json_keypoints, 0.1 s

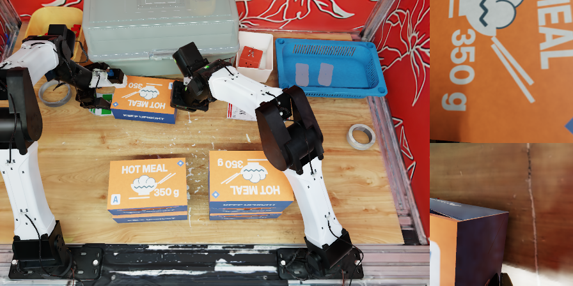R 428 42 27, 26 37 -89, 3 -93 -38, 0. L 449 232 39, 11 -56 -82, -98 8 -19, 70. Camera -128 -16 852, 47 -4 -88, -1 -100 5
{"right": {"points": [397.0, -2.6, 133.6, 427.5, 51.4, 30.4, 428.0, 32.9, 22.8]}, "left": {"points": [435.7, 299.3, 137.2, 404.7, 235.4, 30.5, 493.1, 227.9, 47.6]}}

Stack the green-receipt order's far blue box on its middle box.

{"right": {"points": [395.6, 3.8, 143.5, 426.5, 64.3, 44.1, 427.6, 46.3, 35.5]}, "left": {"points": [435.2, 291.7, 132.4, 401.3, 225.8, 27.8, 489.7, 217.1, 43.6]}}
